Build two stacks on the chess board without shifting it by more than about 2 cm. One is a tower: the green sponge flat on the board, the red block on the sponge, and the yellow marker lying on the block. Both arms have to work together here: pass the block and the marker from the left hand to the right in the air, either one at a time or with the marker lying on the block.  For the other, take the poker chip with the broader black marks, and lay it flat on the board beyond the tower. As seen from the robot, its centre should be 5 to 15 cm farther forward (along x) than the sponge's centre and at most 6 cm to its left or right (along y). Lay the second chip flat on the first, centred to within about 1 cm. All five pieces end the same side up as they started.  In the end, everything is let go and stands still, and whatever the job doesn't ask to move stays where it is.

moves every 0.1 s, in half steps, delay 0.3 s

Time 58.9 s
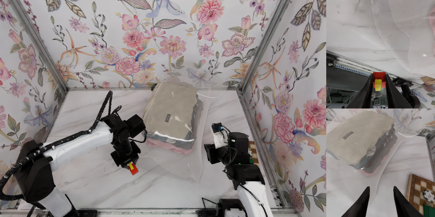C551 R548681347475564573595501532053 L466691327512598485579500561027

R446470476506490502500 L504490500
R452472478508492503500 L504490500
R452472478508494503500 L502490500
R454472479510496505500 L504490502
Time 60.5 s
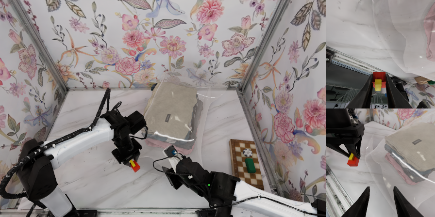C551 R503681324446557561574499567053 L467689328513598484575500566027

R457490493511512519500
R462484497511512519500
R464488495511510517500
R470492496509508513500
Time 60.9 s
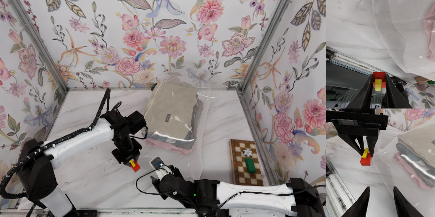C551 R492686318444555562572497569053 L467689328513598484575500566027

R480488502507508512500
R482488503507508512500
R486488503507508510500
R486490501507506508500
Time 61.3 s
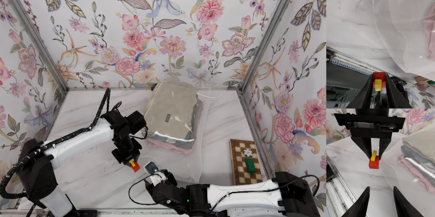C551 R486687315442551563573498569053 L467689328513598484575500566027

R488490503507506508500
R486492503505506508500
R486492501504506506500
R490490503504506506500
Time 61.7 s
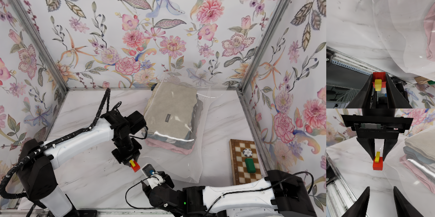C551 R483688314441548564573498568053 L467689328513598484575500566027

R494486506504506506500
R497480510505506508500
R499482510504506506500
R501484510504506504500
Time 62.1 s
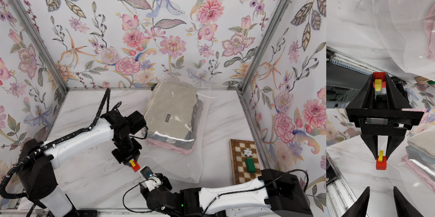C551 R482689312440548564573498569053 L467689328513598484575500566027

R501486510504506504500
R501486508504506504500
R498488506
R498490502
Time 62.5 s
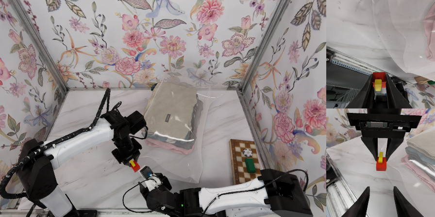C551 R481689313440547565573499568053 L467689328513598484575500566027

R496492500
R496494498
R496494498
R498496498
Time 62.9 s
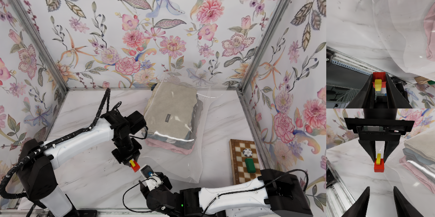C551 R482688314442545567575498566053 L467689328513598484575500566027

hold
hold
hold
R485504509
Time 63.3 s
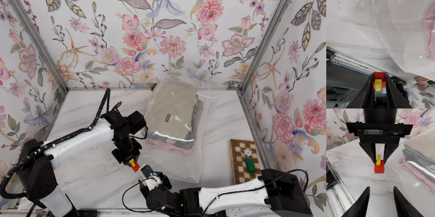C551 R481687314441545568575499566053 L467689328513598484575500566027

R471506520498502500500
R462506531
R462504531
R468500526
R471500518
R475500514
